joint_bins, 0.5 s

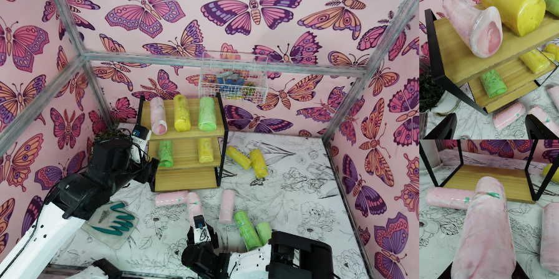R joints 80 105 39 28 55 30, 203 44 74, 88 30 -36, 33 -94 3, 42. L joints -26 59 75 -48 -14 2, 293 207 346, 84 -15 -52, -26 -95 -14, 73. Camera -102 2 882, 67 3 -75, 7 -100 3

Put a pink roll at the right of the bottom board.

86 141 141 140 92 105 70 186 105 62 162 223 200 210
